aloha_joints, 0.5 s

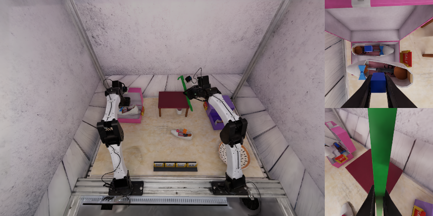R joints 17 127 129 -40 -20 -15, 568 -86 255, 63 52 -58, 64 -77 0, 13. L joints 7 127 129 -67 5 10, 519 362 180, 43 -2 -90, -5 -100 0, 24. Camera -139 71 902, 65 2 -76, 0 -100 -2
[0.129, 2.210, 2.245, -1.172, 0.085, 0.174, 0.25, 0.293, 2.215, 2.247, -0.698, -0.346, -0.256, 0.14]

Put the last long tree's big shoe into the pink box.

[0.130, 2.225, 2.249, -1.176, 0.087, 0.181, 0.00, 0.293, 2.215, 2.247, -0.698, -0.346, -0.256, 0.00]
